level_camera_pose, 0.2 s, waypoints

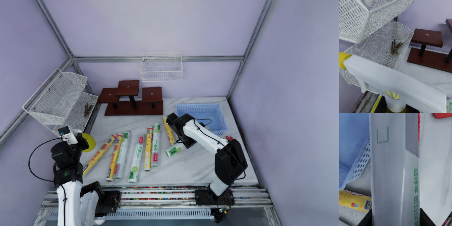R 106 735 386, 30 93 20, 52 1 -85, 47. L -480 632 368, -35 27 90, 93 0 36, 20. Camera 884, -1 78 63, 100 1 0
R527684346530593520552501415047 L380658342465527590593500536020

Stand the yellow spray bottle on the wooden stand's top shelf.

R535684359535593513538499407002 L391652344477531592597500524000
